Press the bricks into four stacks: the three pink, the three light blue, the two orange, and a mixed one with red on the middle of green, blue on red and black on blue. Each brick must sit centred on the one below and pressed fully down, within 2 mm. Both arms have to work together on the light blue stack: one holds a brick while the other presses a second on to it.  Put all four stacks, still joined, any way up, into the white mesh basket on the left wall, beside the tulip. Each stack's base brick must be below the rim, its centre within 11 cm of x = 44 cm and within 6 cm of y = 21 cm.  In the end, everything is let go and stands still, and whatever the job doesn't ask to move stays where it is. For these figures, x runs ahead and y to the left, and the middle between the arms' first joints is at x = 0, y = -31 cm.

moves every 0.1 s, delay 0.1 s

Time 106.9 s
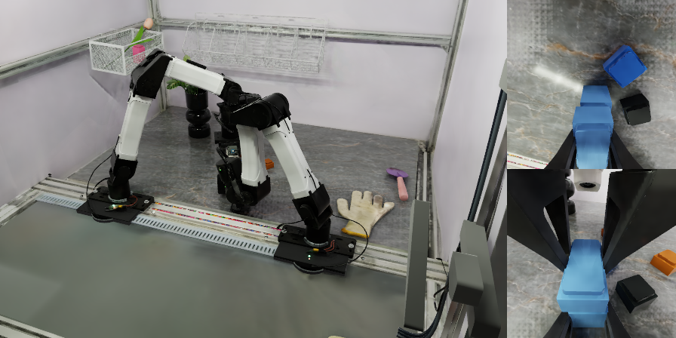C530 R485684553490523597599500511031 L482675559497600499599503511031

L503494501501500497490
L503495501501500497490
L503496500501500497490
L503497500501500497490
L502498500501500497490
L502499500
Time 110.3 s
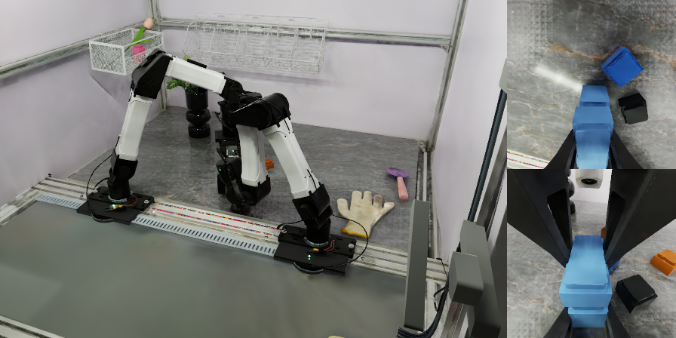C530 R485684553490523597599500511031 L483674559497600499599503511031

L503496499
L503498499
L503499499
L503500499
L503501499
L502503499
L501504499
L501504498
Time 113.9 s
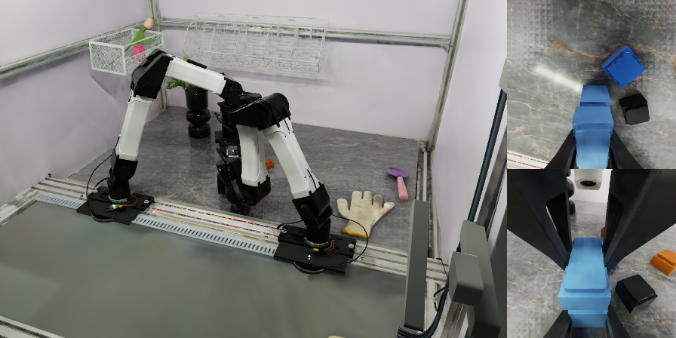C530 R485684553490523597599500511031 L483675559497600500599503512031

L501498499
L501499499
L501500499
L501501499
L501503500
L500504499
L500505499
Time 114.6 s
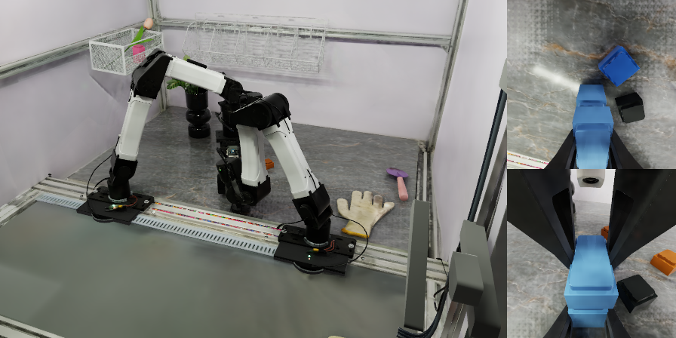C530 R485684553490523597599500511031 L483674559498600500599502512031

L499505499
L499505499
L499506499
L498506499
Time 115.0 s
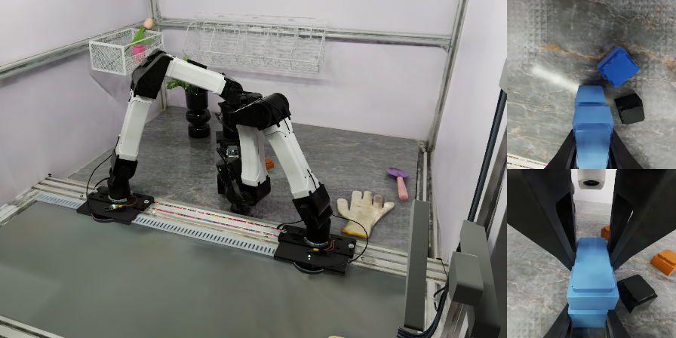C530 R485684553490523597599500511031 L484675559498600500599502512031

L499505499
L499504499
L499504499
L499504499
L499504499
L499504499
L498504499
L498504499
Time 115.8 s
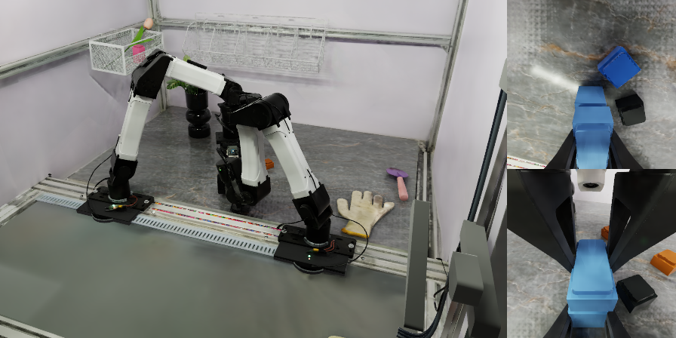C530 R485684553490523597599500511031 L483676559499600500599501512031

L498504499
L498504499
L498504499
L498504499
L498503498
L499497499
L500490500500500500490
L499488500
L497487500
L497487500
L497487499
L497487499
L497487500
L497488500
L498490500
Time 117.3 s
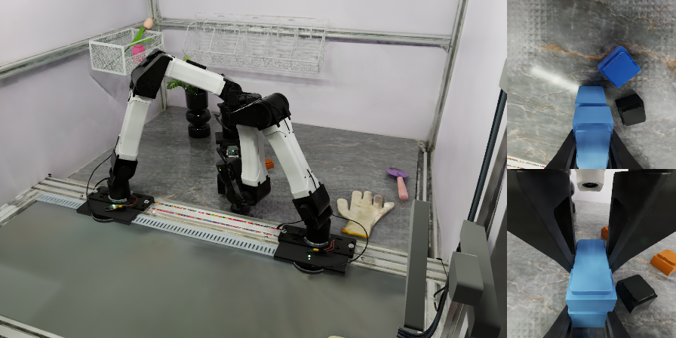C530 R485684553490523597599500511031 L483676559499600500599501512031

L500492501
L502494501
L502496502
L502497502
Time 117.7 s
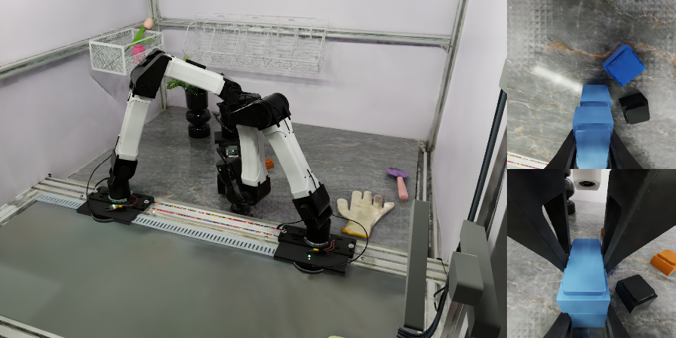C530 R485684553490523597599500511031 L482675559497600500599503512031

L502498502
L503499502
L503500502
L504500502
L504501502
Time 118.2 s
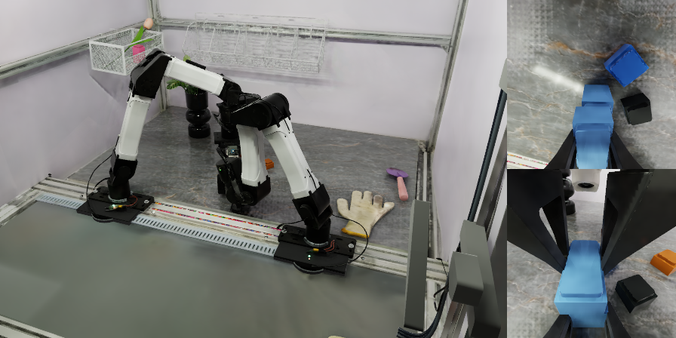C530 R485684553490523597599500511031 L482676559497600500599503512031

L504502502
L504503502
L504504502
L504504502
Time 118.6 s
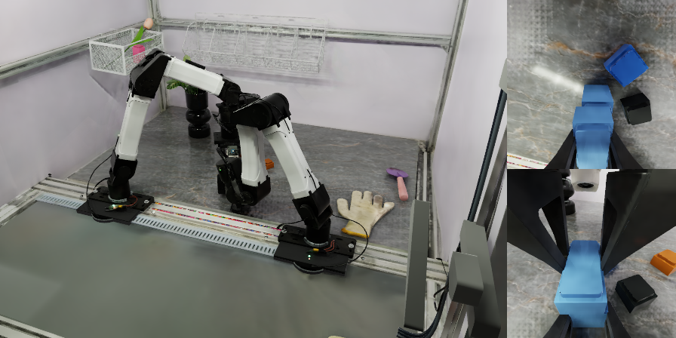C530 R485684553490523597599500511031 L482676559498600500599502512031

L504504502
L503504502
L503504502
L503504502
L502504502
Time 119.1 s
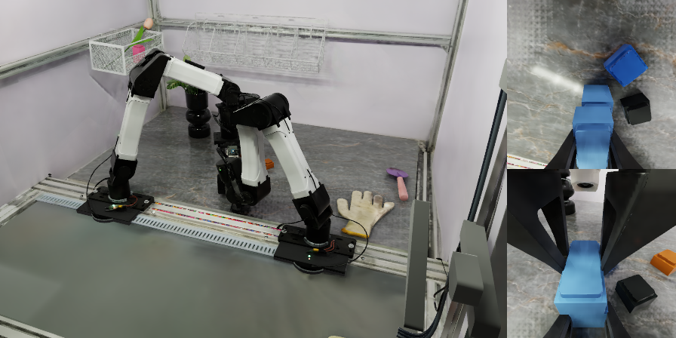C530 R485684553490523597599500511031 L482676559498600500599502512031

L502504502
L502503502
L502503501
L503503501
L502503501
L502503502
L502503502
L501497501
L500490500
L502488502
L504487503
L505487504
L503488503
L500491501
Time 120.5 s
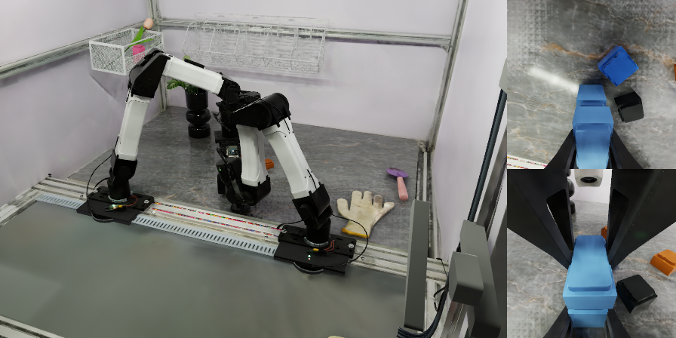C530 R485684553490523597599500511031 L483674559501600501599499512031

L499492500
L499494500
L499496501
L500498500
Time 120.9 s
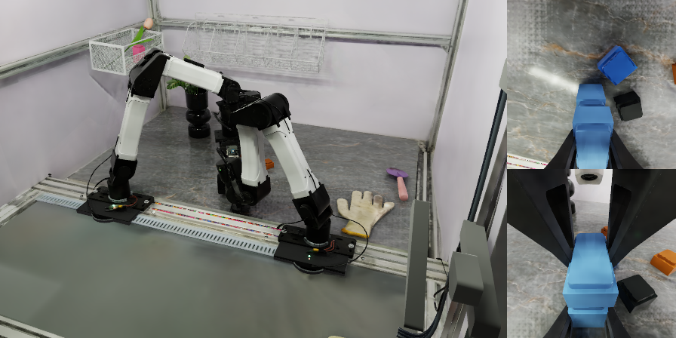C530 R485684553490523597599500511031 L483674559500600501599499512031

L499500500
L499501500
L499503500
L500504500
L499505500
L499506500
L498506499
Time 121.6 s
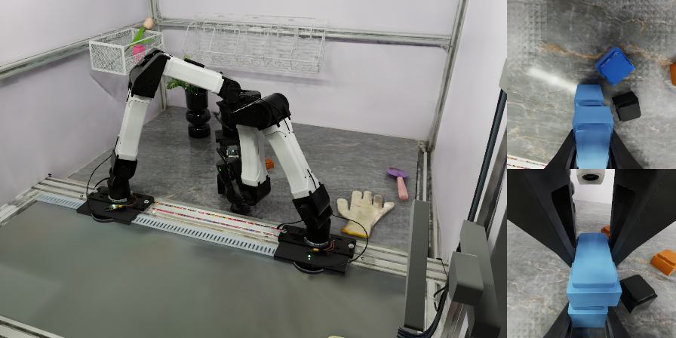C530 R485684553490523597599500511031 L484674559501600501599499512031

L497507499
L497507499
L497507499
L498507499
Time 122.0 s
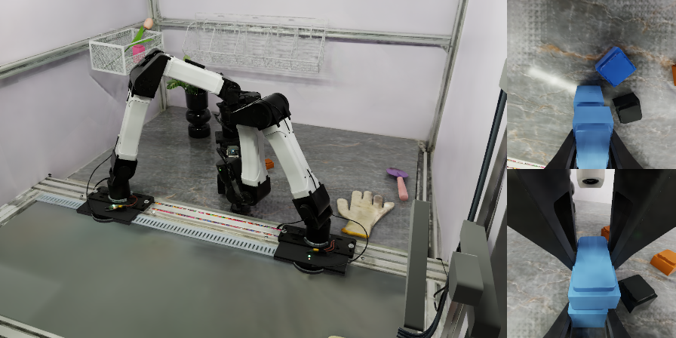C530 R485684553490523597599500511031 L484675559501600501599499512031

L497506499
L498505499
L497504499
L498504499
L497504499
L498504499
L498504499
L498504499
L498504499
L498503499
L498503499
L498503499
L498503499
L499497500
L500490501500500500490
L497488499499500501490
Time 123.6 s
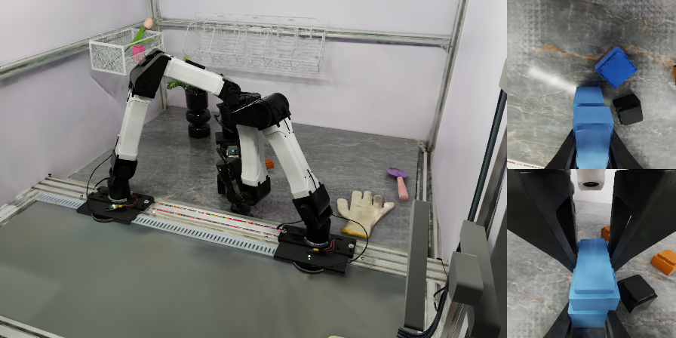C530 R485684553490523597599500511031 L484676559501600501599499512031

L495487497499500502490
L496487498
L499487499
L501487500
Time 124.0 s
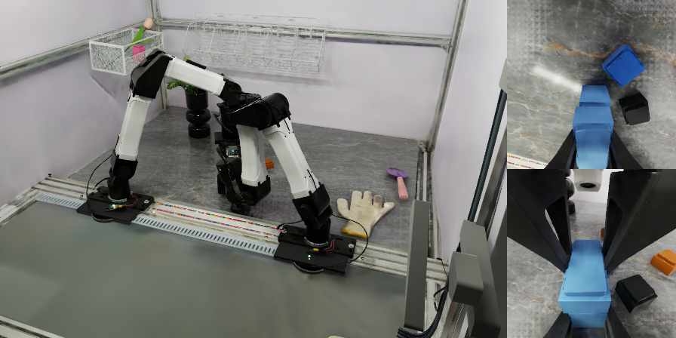C530 R485684553490523597599500511031 L482675559497600500599503512031

L501487500
L502488501
L502490501
L503492501
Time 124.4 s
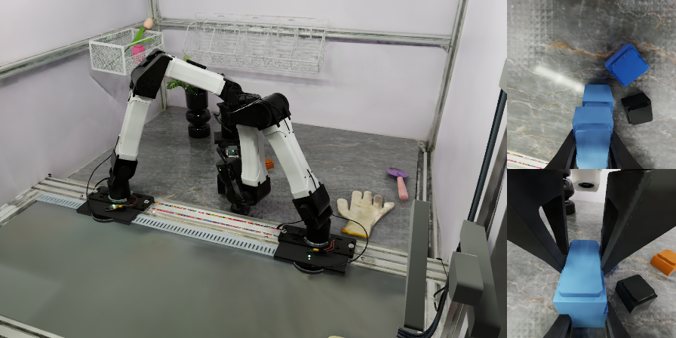C530 R485684553490523597599500511031 L482675558496600499599504512031

L504495502501500497490
L504496502501499497490
L504497502501500497490
L504498501501500497490
L504500501501500497490
L504501501501500497490
L504502501501500497490
L503502501
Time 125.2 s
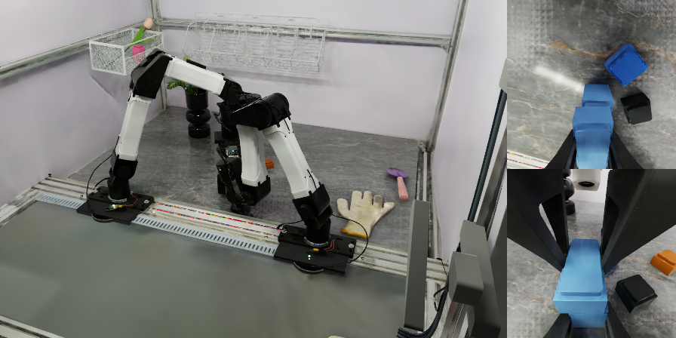C530 R485684553490523597599500511031 L482675559496600499599504512031

L503503501
L503503501
L503504501
L503504500
L503504500
L502504500
L502504501
L502504501
L502504500
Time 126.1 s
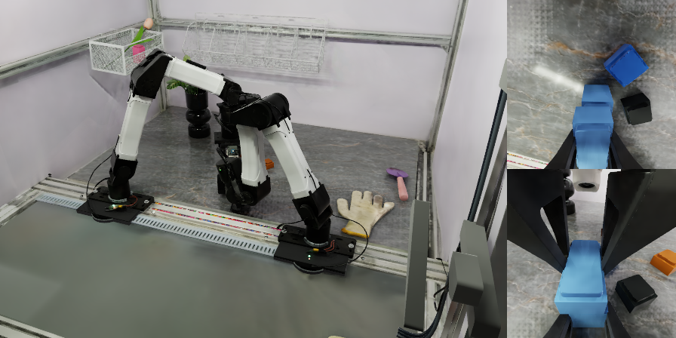C530 R485684553490523597599500511031 L482675559497600500599503512031

L502504500
L502504500
L502504500
L502504500
L502504500
L502504500
L502504500
L502498500
L501491500
L502483501
L503475501
L503470501
L503470500
